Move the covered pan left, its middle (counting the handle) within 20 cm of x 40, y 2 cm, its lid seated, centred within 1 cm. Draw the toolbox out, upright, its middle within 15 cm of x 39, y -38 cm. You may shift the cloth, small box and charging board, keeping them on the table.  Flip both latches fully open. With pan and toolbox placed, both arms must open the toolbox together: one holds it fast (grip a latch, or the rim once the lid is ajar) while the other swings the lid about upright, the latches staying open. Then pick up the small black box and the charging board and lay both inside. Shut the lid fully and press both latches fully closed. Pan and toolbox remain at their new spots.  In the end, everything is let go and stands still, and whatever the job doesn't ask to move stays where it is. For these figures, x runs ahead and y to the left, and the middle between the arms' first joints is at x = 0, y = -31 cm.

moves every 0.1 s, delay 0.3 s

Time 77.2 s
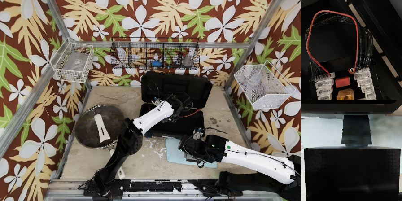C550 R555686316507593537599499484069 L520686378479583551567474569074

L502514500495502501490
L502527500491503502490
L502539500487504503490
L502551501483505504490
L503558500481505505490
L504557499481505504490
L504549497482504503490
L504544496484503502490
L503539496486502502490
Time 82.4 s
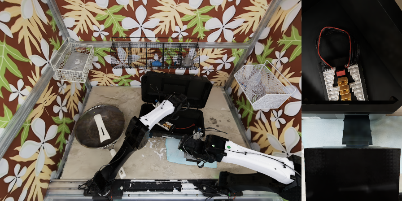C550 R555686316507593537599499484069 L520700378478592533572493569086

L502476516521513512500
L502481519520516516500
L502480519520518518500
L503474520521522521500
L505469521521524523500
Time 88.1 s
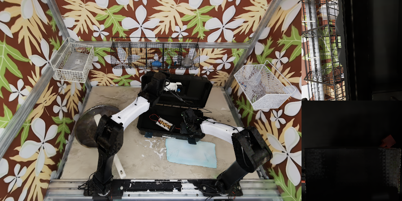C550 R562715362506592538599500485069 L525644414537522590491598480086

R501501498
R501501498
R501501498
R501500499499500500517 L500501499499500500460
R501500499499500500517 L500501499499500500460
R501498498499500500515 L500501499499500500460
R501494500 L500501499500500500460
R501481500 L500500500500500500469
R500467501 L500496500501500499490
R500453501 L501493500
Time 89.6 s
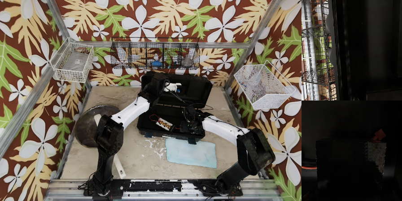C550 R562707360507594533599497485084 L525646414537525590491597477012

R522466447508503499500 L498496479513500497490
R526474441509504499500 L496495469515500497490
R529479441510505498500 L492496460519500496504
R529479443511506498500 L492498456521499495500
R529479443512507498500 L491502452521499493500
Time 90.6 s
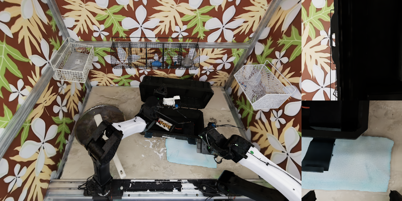C550 R574684319504589545599500490084 L521646393537481591502598519011

R504492508507505501500 L496536453494502496490
R502491508507504501500 L498545455491503497490
R501491507507503502500 L501551462488502497490
R499493506505502502500 L503557468485500498490
R498494505504501502500 L505555480484501498490
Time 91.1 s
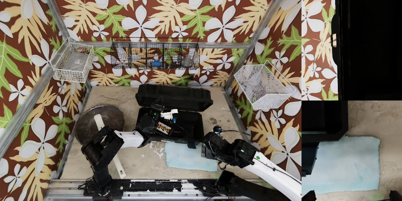C550 R578684318511589545598496482084 L516648375535470589504595531011

R497496504 L506551489483501499490
R497497503 L507548495483503499490
R497497501 L508548497483503499490
R498498501 L508548497483503499490
R499498500 L508548497483503500490
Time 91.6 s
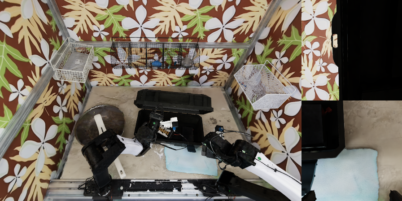C550 R579683319512587548598498480084 L515651368533467589504594533012

L508548497483503499490
L508548497483503500490
L508547497483503499490
L508548497483503499490
L508548497483503500490
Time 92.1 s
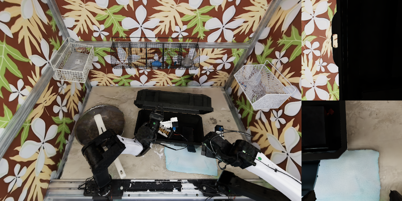C550 R578682320511587549598499480084 L515651368533467589504594533013

L502530492486503499508
L496512487489503497500
L495518481488503498500
L496523479489502498500
L496526478490501497500
L496529477491501497500
L496531478491499498500
L497532479491498498500
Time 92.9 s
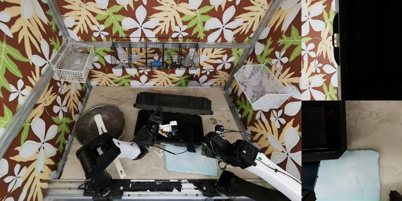C550 R578682320511587549598499480084 L514654362534474590503596527015

L498527486492498498500
L498523491493499498490
L499520495493500498490
L500520495493501498490
L500520495493501498490
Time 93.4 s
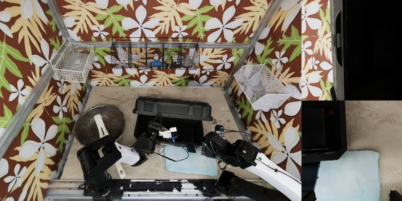C550 R578682320511587549598499480084 L514658357532476591503597525017

L500520495493501498490
L500519496493501498504
L500518498493501498490
L501517499493501498494
L501517499493501498494
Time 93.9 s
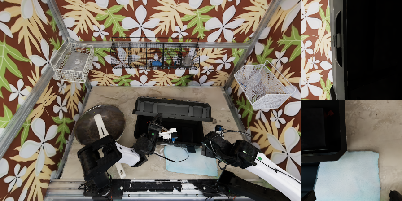C550 R578682319511587549598499480084 L513658356532476591503597525017

L501517500493501498494
L501516500494501498490
L501515501494501498490
L501515501494501498490
L501515501494501499490
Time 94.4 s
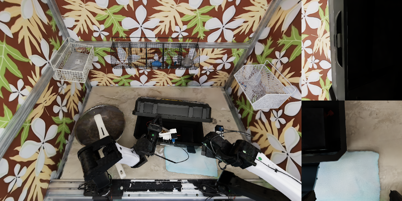C550 R578682319511587549598499480084 L513659355532476592503597524017

R488505493510494500460 L499505497493501499540
R476510486520488499460 L497495493493501499540
R478511482527485498460 L497485493492501502540
R492506487531492499460 L498472495494500502540
R492510497530500502465 L500474498492499504533
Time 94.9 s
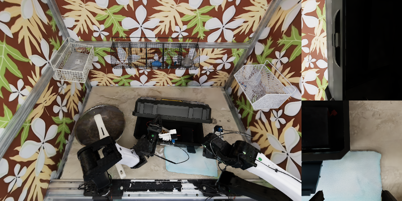C550 R572683316503584554600500493045 L513662354531482593504598517055

R484518503527504503487 L503474499490499504514
R471532505523505504500 L503483498489498504500
R457539503521502506500 L503488495488498503500
R464527503515500509500 L504496491489497501500
R477513504510500511500 L504503491490496501500
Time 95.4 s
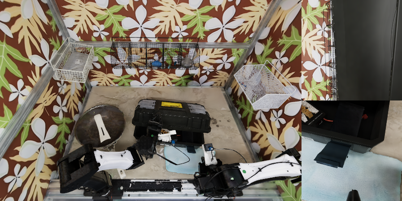C550 R565691309497568573599495509000 L512660352531497595498600504095

R489499505507500512500 L503509490492496500500
R497496505506500507500 L503512491494495500500
R502498505506500502500 L503514492495494499500
R504499505506500500500 L504518492496494498500
R504499505505500499500 L503516494497495498500
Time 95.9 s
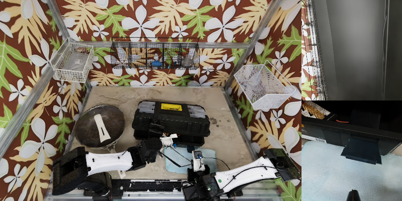C550 R555700309494560580600499508000 L512667348525515596493599487095

R503499503503500499500 L503514495498497497500
R502499502 L502508494500498496500
L501503492501499497500
L501495488502500497500
L501490486502500496500
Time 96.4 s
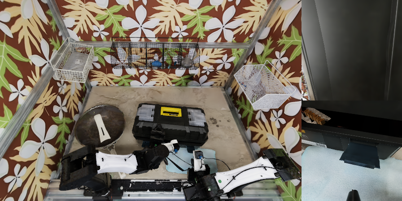C550 R555699310493556583600500508000 L512679343519522596492597479095

L498485474501500497500
L494479464500500497500
L483493465496496498500
L473513473492492501500
L464532480490488504500
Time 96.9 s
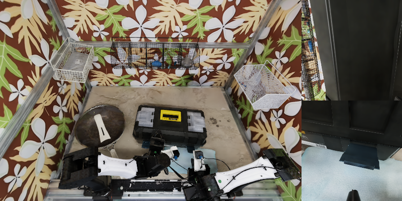C550 R555699310493555583600500508000 L512681335520522595493597479095

L458541481489487506500
L457543480488487505500
L457540479488487504500
L468525487490489502500
L480511494493492501500
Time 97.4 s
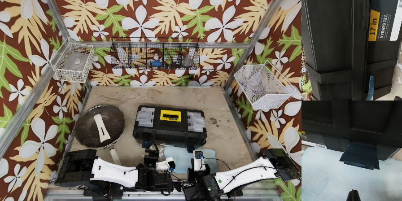C550 R555699310493555583600500508000 L503690322514531594496595469095

L489501500495494501500
L495498500496497502500
L498498501497498503500
L499497501497499504500
L500497500498500504500
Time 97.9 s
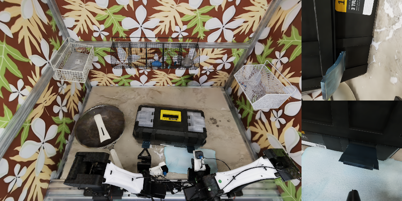C550 R555699311493555583600499508000 L494699318506538592501593462095

L499498501498500504500
L499499501499500503500
hold
hold
hold
